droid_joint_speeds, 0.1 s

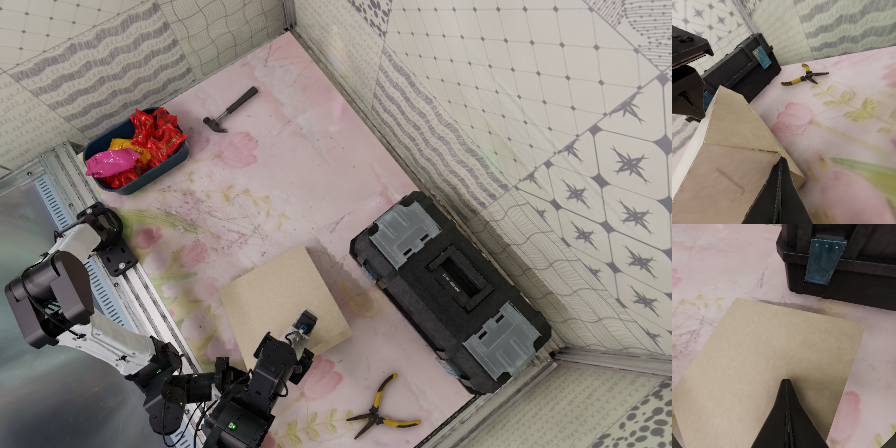R joints 26 60 39 -29 0 6, 264 -177 131, 57 29 -77, 35 -93 -9, 0. L joints -92 128 67 36 -55 11, 127 -206 66, 80 -54 -26, -59 -64 -50, 0. Camera 329 -209 938, 16 21 -96, 80 -60 1

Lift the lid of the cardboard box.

[-0.10, 0.00, -0.07, 0.07, -0.06, -0.08, 1.00, 0.00, 0.00, 0.00, 0.00, 0.00, 0.00, 1.00]
